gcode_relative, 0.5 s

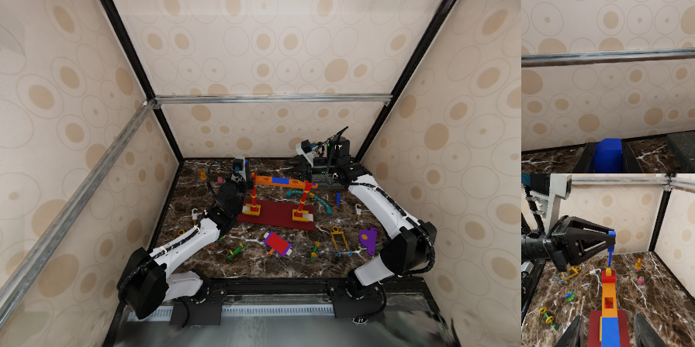R 344 -40 372, 17 96 -21, 99 -17 -1, 40. L 370 121 365, 98 -16 11, -16 -99 -3, 19. Camera -126 71 897, 65 -2 -76, -2 -100 0

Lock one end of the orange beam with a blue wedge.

T1 G91 G1 X0.0 Y0.0 Z0.0 A0.0 B0.0 C0.0 S40.8
T2 G91 G1 X0.3 Y-0.2 Z-1.2 A0.1 B0.5 C0.2 S7.4
